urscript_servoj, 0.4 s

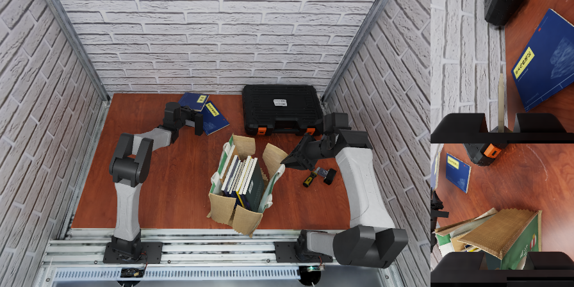R joints -5 76 77 -71 -29 35, 244 -221 232, 34 45 -83, -47 -68 -56, 11. L joints -15 128 82 24 13 86, 604 144 103, 81 -46 -37, -39 4 -92, 6. Camera -118 25 928, 54 -1 -84, -1 -100 1
servoj([-0.0845, 1.3187, 1.3401, -1.2474, -0.5053, 0.6146]) # right
rq_move(216) # right
servoj([-0.2661, 2.2292, 1.4275, 0.4176, 0.2299, 1.4975]) # left
rq_move(235) # left

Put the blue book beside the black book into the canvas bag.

rq_move(255) # right
servoj([-0.3348, 2.0288, 1.3558, 0.2125, 0.1390, 1.1961]) # left
rq_move(255) # left
